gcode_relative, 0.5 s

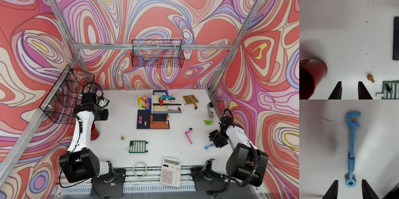R 175 -385 55, 2 -1 -100, -92 -39 -2, 33. L 309 347 201, 41 -5 -91, 0 -100 5, 22. Camera -123 65 890, 64 -2 -77, -2 -100 1

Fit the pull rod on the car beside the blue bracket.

T1 G91 G1 X-0.2 Y0.4 Z-1.5 A0.0 B0.0 C0.0 S34.0
T2 G91 G1 X0.0 Y0.0 Z0.0 A0.0 B0.0 C0.0 S23.1
